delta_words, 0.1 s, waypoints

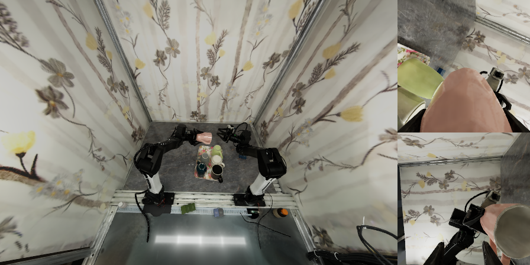R 165 629 548, -91 -8 41, -10 99 -4, 43. L 30 696 549, 90 31 29, 15 -88 46, 77. Camera 877, 1 76 65, 100 -2 0

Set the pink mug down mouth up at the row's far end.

R left 4 up 5 away 2 tipaway 1 close 1 L right 5 up 48 near 5 tipaway 8 cw 2 tipright 4 close 40
